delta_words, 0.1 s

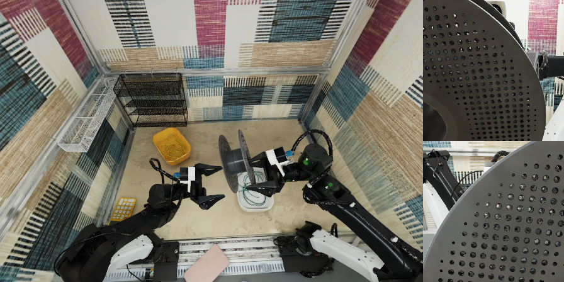R 103 491 264, -100 1 -5, -5 2 100, 77. L 14 529 260, 93 -36 5, 5 0 -100, 92. Camera 869, -2 78 63, 100 2 0

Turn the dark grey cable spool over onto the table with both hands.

R away 1 cw 1 close 40 L right 18 up 8 away 5 ccw 1 tipleft 1
